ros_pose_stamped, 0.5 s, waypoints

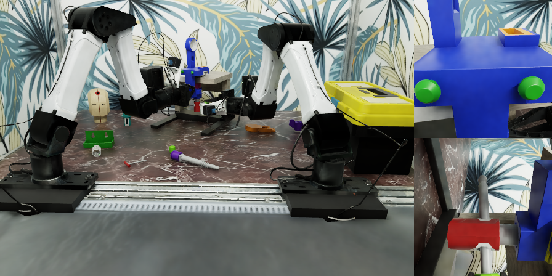R 481 -32 91, 56 83 -7, 6 5 100, 18. L 439 30 148, 86 -50 4, -50 -86 -1, 26. Camera -658 -73 354, 95 4 -32, 4 -100 0
right_pose: {position: {x: 0.4810, y: -0.0323, z: 0.0906}, orientation: {x: 0.221, y: 0.698, z: 0.654, w: 0.192}}
right_gripper: {position: 0.0176}
left_pose: {position: {x: 0.4395, y: 0.0300, z: 0.1481}, orientation: {x: 0.667, y: -0.183, z: 0.698, w: 0.185}}
left_gripper: {position: 0.0260}

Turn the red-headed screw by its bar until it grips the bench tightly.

right_pose: {position: {x: 0.4985, y: -0.0298, z: 0.0978}, orientation: {x: 0.186, y: 0.703, z: 0.667, w: 0.164}}
right_gripper: {position: 0.0164}
left_pose: {position: {x: 0.4383, y: 0.0283, z: 0.1482}, orientation: {x: 0.667, y: -0.184, z: 0.697, w: 0.189}}
left_gripper: {position: 0.0000}
